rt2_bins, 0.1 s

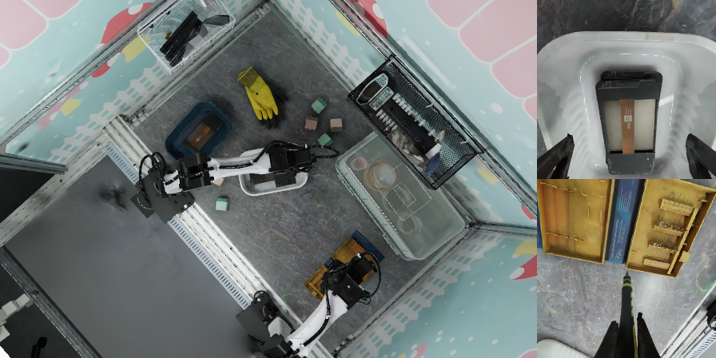R 264 -275 155, -2 0 -100, -94 -35 2, 15. L 363 106 88, 8 -5 -100, -46 -89 1, 93. Camera 247 42 1517, 3 4 -100, 78 -62 0

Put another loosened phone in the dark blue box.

0 128 128 128 128 128 128 255 128 128 128 128 128 128 7
